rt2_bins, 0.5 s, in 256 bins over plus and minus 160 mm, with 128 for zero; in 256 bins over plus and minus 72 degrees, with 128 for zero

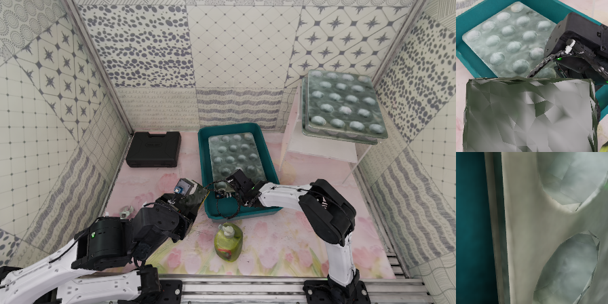R 378 -6 34, 62 8 -78, 77 11 63, 21. L 166 159 323, 78 -39 -48, -52 -84 -16, 51. Camera -119 55 884, 64 0 -77, 0 -100 0

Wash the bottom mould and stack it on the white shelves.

0 127 127 168 128 117 128 255 128 128 128 128 128 128 128
